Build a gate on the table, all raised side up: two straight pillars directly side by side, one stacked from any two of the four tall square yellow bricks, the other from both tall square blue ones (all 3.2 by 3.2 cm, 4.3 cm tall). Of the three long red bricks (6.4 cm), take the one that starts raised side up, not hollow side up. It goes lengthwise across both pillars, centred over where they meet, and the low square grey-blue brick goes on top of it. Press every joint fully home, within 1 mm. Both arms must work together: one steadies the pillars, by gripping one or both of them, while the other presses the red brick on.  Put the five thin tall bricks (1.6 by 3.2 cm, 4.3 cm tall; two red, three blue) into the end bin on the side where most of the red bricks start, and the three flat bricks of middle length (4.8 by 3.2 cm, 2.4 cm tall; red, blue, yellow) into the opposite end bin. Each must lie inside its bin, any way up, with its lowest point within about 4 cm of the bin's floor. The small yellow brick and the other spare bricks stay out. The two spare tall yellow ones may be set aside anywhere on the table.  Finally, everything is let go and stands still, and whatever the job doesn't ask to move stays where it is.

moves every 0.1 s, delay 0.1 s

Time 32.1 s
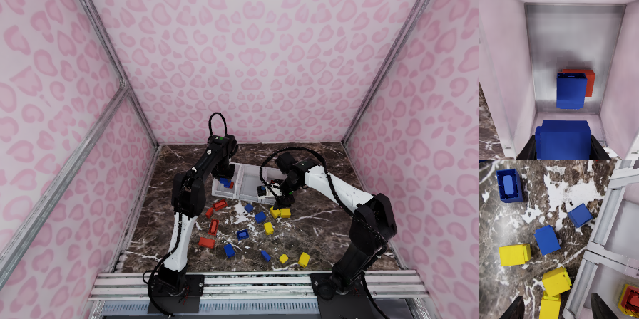C551 R527692343459591491471497596059 L479704383497600498598502482042

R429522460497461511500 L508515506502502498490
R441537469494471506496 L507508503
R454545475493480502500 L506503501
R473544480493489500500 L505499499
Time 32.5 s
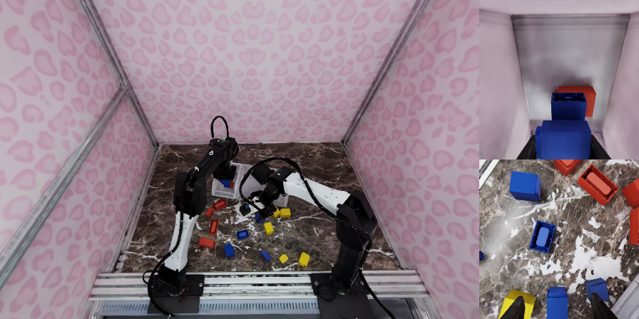C551 R508699332459588475442495581056 L480708385498600500598502481042

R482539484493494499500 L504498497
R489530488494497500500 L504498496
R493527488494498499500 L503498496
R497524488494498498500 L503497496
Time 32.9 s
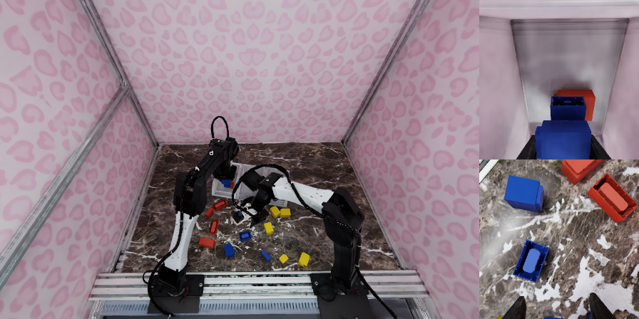C551 R504704331459587474439495579056 L480709385498600500598502481042

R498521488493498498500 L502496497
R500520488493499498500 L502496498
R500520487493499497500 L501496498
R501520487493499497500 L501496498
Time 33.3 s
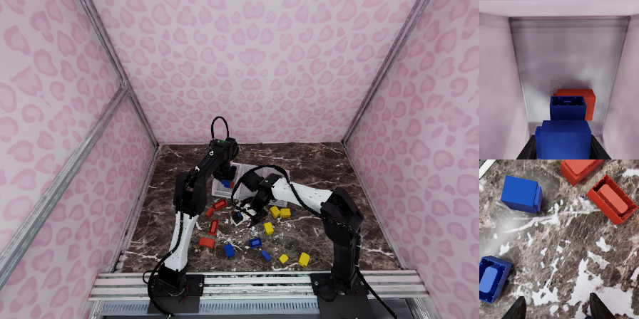C551 R503705331458587474438494579056 L480709385499600500598501481042

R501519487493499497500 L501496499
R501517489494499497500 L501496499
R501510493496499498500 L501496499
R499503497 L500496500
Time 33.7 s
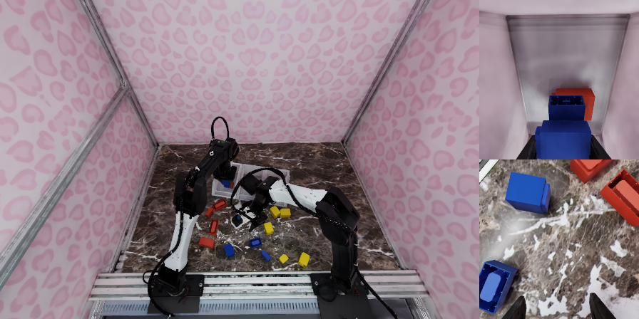C551 R503710328461587469437500578056 L481709385499600499598501481042

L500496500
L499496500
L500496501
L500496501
